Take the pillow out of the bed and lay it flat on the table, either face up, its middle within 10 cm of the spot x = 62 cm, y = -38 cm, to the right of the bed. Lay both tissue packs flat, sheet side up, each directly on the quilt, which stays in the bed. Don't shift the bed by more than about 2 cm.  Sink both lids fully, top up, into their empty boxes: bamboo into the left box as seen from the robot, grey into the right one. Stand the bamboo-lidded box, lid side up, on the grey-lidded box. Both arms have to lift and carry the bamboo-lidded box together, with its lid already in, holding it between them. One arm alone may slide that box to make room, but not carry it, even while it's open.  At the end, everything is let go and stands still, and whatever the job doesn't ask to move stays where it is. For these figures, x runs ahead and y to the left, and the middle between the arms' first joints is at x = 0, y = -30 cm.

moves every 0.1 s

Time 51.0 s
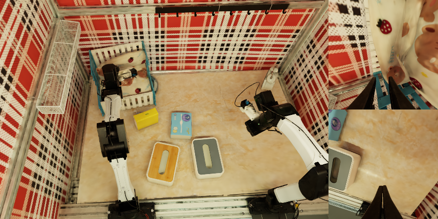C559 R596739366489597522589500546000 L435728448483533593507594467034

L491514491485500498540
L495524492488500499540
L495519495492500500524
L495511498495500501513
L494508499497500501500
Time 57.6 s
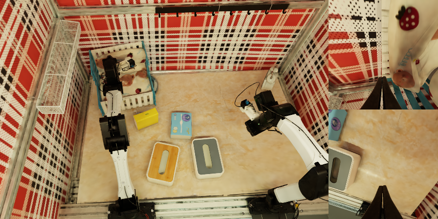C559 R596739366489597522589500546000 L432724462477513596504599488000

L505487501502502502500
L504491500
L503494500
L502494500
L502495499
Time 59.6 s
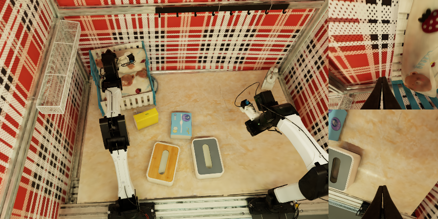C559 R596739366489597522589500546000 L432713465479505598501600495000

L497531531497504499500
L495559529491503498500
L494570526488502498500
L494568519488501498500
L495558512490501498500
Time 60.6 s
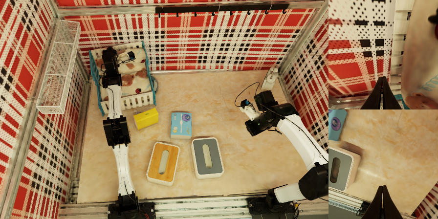C559 R596739366489597522589500546000 L432721474482507598502600493000

L495537506496500499500
L495537506496500499500
L495537506496500499500
L496534505496500499500
L497521503
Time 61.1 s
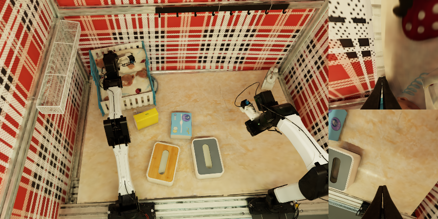C559 R596739366489597522589500546000 L431731475482512598502599489000

L499504501
L500493500
L500494499
L500495499
L500497499
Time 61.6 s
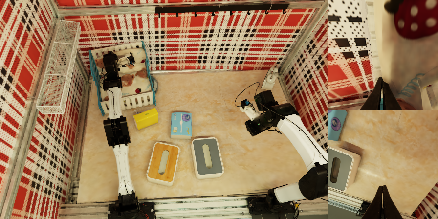C559 R596739366489597522589500546000 L431731475482511598502599489000

hold
hold
L501500498
L501499496
L502496493498500500500
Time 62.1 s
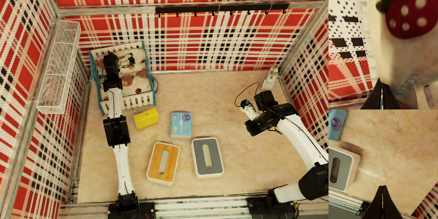C559 R596739366489597522589500546000 L431733475482511598502599490000

L503495490495500499500
L503495489494500499500
L503496488493500499500
L504497487491500498500
L504497486489500498500
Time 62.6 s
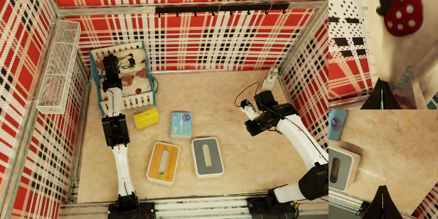C559 R596739366489597522589500546000 L431732472482516597503599484000

L505498485488500498500
L505499484488500498500
L506500482487500498500
L507499481487500498500
L507496480488500498500
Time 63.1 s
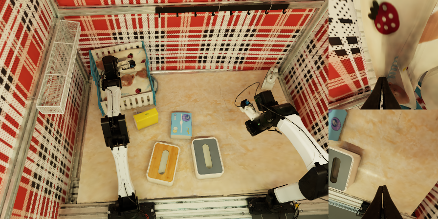C559 R596739366489597522589500546000 L432734467482530594506595471000

L507492480489500498500
L506490485492500499500
L506490490495500499500
L505491493497500499500
L505491495
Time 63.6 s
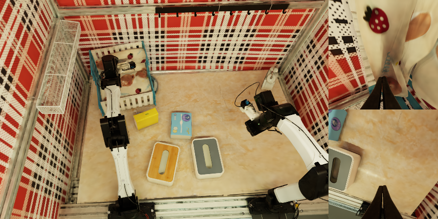C559 R596739366489597522589500546000 L433735463483538591507593463000

L505488496
L505487496
L504486496
L502486498
L501491499
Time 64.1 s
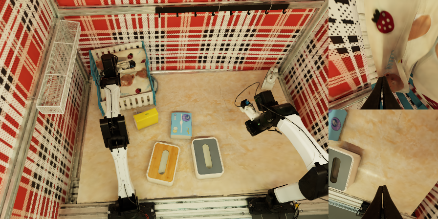C559 R596739366489597522589500546000 L433731462483538591508593463000

hold
L501504501
L501504501
L500503501
L500503501
L500503501
L500503501
L501503501
L501503501
L501502501
L499493505510500502500
L497484508519500504500
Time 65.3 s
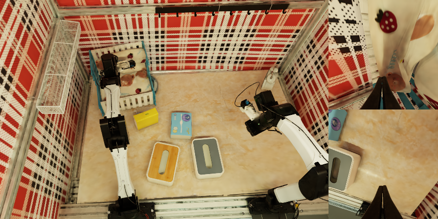C559 R596739366489597522589500546000 L433732462482535592508594465000

L494482517523500505500
L491470526525500505500
L489467532521500505500
L488489532513500503500
L490519521
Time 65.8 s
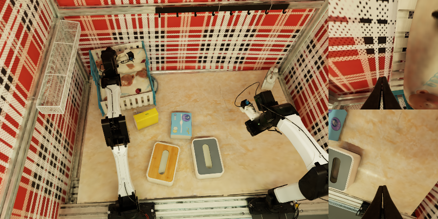C559 R596739366489597522589500546000 L431719472481507598502600493000

L492541512495500500500
L495551507492500499500
L495544506494500500500
L496532504496500500500
L495524503
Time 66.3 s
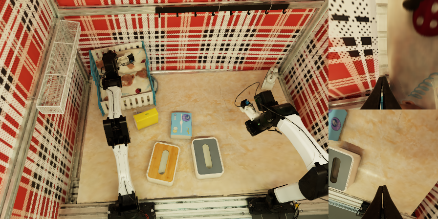C559 R596739366489597522589500546000 L431728474481511598503599489000

L495519502
L495518502
L495518502
L495518502
L497517502
L497511501
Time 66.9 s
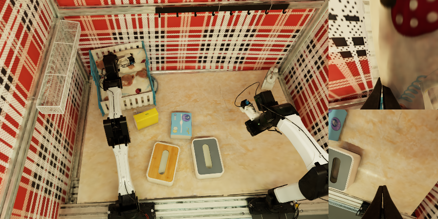C559 R596739366489597522589500546000 L430732475481513597503599488000

L498503500
L498502500
L498503500
L498503500
L498502500
L498502500
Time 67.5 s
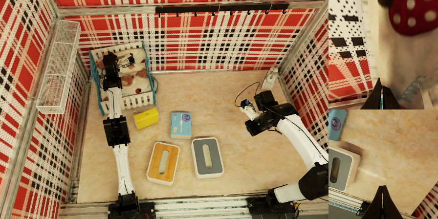C559 R596739366489597522589500546000 L430732475482512598502599488000

L498502500
hold
hold
hold
hold
hold
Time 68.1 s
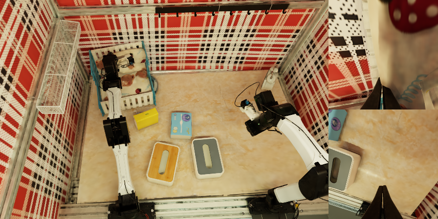C559 R596739366489597522589500546000 L430732475482512598502599488000

hold
hold
L501502496
L503503493
L504504488
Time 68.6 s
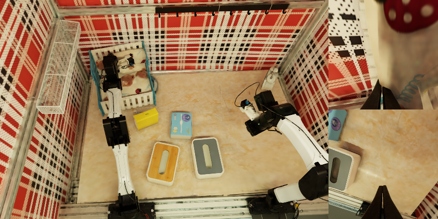C559 R596739366489597522589500546000 L430733474482511598502599489000

L505501485
L506501483
L506503483
L506504483
L506505484497500499500
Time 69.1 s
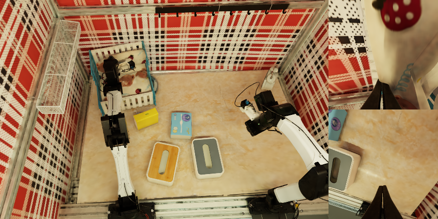C559 R596739366489597522589500546000 L431733469482510598502600490000

L506505484496499499500
L506506484495499499500
L507507483494499499500
L508508483494500499500
L508510483494500499500
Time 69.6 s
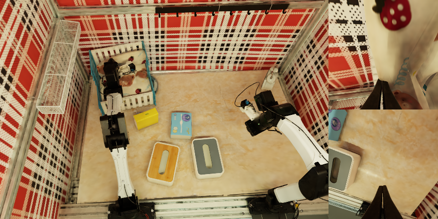C559 R596739366489597522589500546000 L432733465482510598502599490000

L509511483494500499500
L508510487494500499500
L507509490494500499500
L506509493494500499500
L506509493494500499500
L506509493494500499500
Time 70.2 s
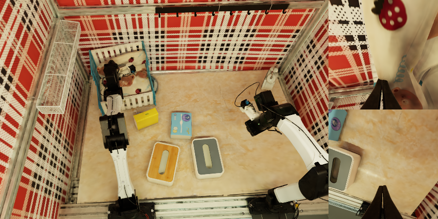C559 R596739366489597522589500546000 L432734462482511598502599489000

L506509493494500499500
L505509494495500499500
L503508497496500499500
L503507499497500499500
L503507500
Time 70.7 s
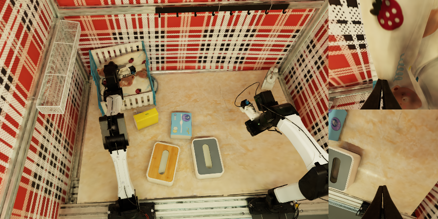C559 R596739366489597522589500546000 L433734461481514597503599486000

L503506500
L503506500
L503505500
L502505500
L502505500
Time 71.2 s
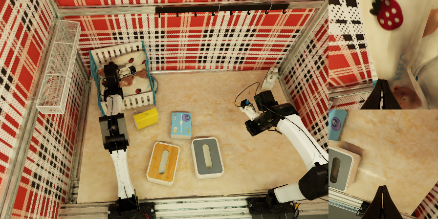C559 R596739366489597522589500546000 L433734461481514597503599486000

L502505500
L502504500
L502504500
L501504500
L501503500
L501503500
L501503500
hold
L500498501
L499494502
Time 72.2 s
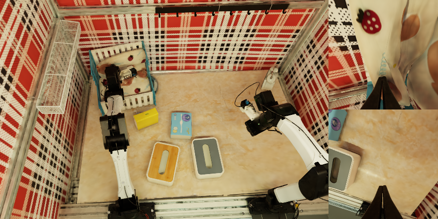C559 R596739366489597522589500546000 L434740459481522596504598479000

L498488503505500501500
L497478505508500502500
L497476505509500502500
L500500500500500500500
L500500500
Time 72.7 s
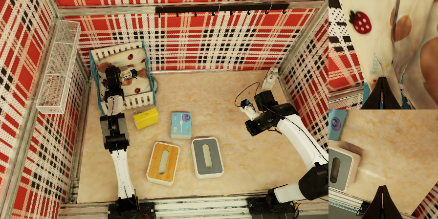C559 R596739366489597522589500546000 L434741459482523596505597477000

hold
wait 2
L500498500
L500498501
L500497501
L501484495
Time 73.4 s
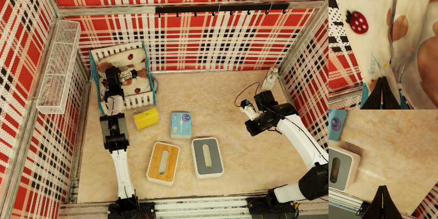C559 R596739366489597522589500546000 L434742459482525595505597476000

L502470489
L501458490
L499445491
L497434498503500500500
L494429503503500500500
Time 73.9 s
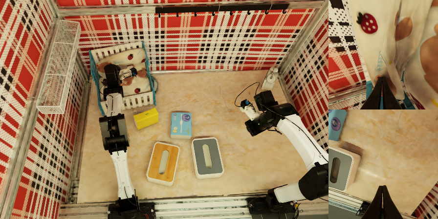C559 R596739366489597522589500546000 L434735459482528594506596473000

L495441502503500500500
L496465497
L498490494
L498495493
L498490495
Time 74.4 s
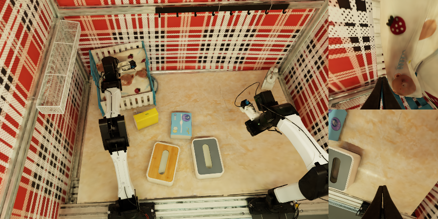C559 R596739366489597522589500546000 L434727460483527595506596473000

L497488495
L498487496
L498486496
L497486496
L497488497
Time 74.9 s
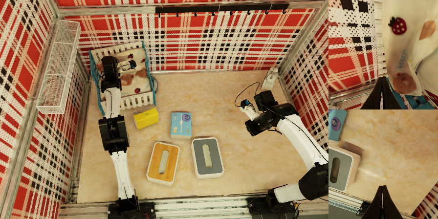C559 R596739366489597522589500546000 L434724459483527595506596474000

L498493499
L498500500
L498504500
L499504501
L499504501
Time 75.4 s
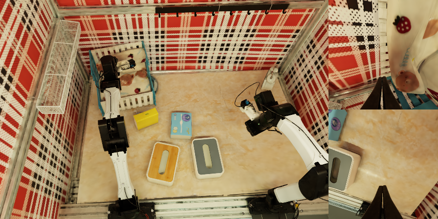C559 R596739366489597522589500546000 L434723459482526595506597475000

L500502501
L500502501
L500502501
L500502501
L500502501
L500502501
L498504512501500501500
L497507523
L496510531502500501500
L496523531499500501500
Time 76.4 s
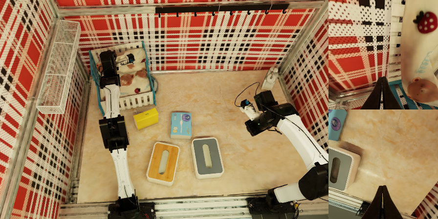C559 R596739366489597522589500546000 L432718465482518597504598482000

L497533523496500500500
L498534517494500500500
L499533509493500500500
L500530505493500500500
L501531502492500500500
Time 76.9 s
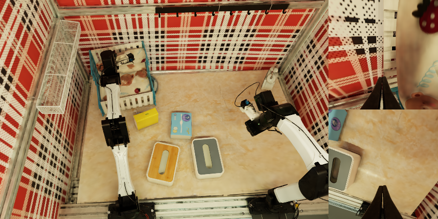C559 R596739366489597522589500546000 L431724470482521596505598480000

L501532503493500500500
L501530503494500500500
L501526503495500500500
L501522503496500500500
L501521503496500500500
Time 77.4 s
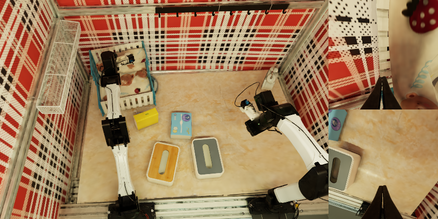C559 R596739366489597522589500546000 L431726470482523596505597478000

L501521503496500500500
L501521503496500500500
L501518502496500500500
L501511501
L501502500
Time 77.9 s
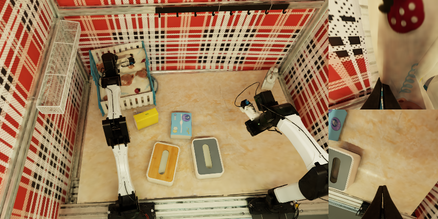C559 R596739366489597522589500546000 L431732471482527595506596474000

L501498500
hold
hold
hold
L500500497498500500500
L502501493495500499500
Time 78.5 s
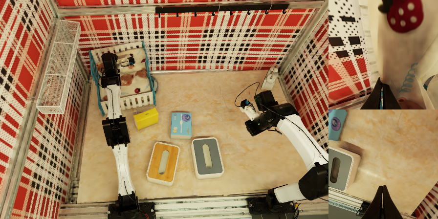C559 R596739366489597522589500546000 L431732471482527594505596473000

L503502490492500499500
L503501486490500498500
L503499483489500498500
L504498481488500498500
L505499480488500498500
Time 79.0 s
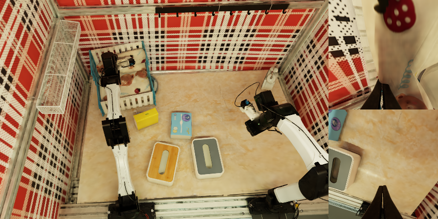C559 R596739366489597522589500546000 L431734468482535592507594466000

L505500479488500498500
L505500480488500498500
L506500480488500498500
L506500481489500498500
L507499480489500498500
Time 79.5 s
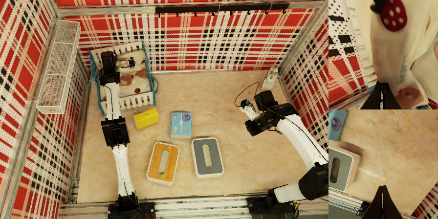C559 R596739366489597522589500546000 L432734464482544588508590457000

L507499480489500498500
L508499480489500497500
L508499481490501498500
L509499482491501498500
L509500482491501498500
